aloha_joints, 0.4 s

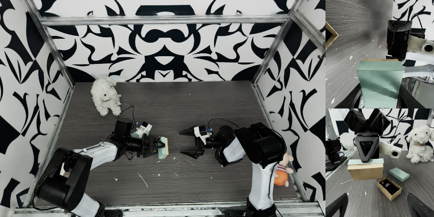R joints 18 119 34 86 -72 2, 290 -44 109, 1 100 -1, 100 -1 -1, 90. L joints -19 91 38 10 61 -51, 261 56 111, 2 -94 -35, 2 -35 94, 50. Camera -104 56 876, 60 -1 -80, -1 -100 1
[-0.326, 1.581, 0.669, 0.168, 1.069, -0.884, 0.55, 0.311, 2.085, 0.596, 1.495, -1.248, 0.032, 0.99]

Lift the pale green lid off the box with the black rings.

[-0.365, 1.364, 0.717, -0.443, 0.731, -0.707, 0.52, 0.308, 2.075, 0.594, 1.484, -1.254, 0.032, 1.00]
